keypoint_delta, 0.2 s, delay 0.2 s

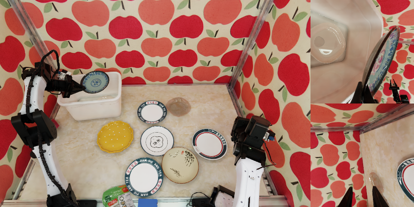R 354 638 431, 21 46 86, -11 89 -45, 32. L -379 635 642, 72 56 41, 52 -83 21, 5. Camera 858, -1 76 64, 100 1 0

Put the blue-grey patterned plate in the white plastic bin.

R500500500501496502499504498 L504533523482525496484515497
